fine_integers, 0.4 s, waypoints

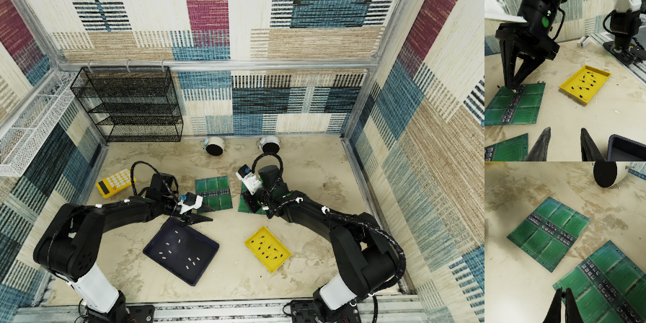R 355 -80 114, 53 54 -66, 69 -72 -3, 4. L 275 40 122, -11 -96 -27, -98 15 -13, 30. Camera -127 -61 884, 63 -1 -77, -3 -100 -1
35546,-8031,11375,-24103,-9483,-10799,386,27508,4030,12224,12265,-15674,10806,2973

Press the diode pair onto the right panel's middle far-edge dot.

43476,-11538,10043,-25827,-6420,-12251,0,25270,7531,11173,13016,-18299,9108,1969
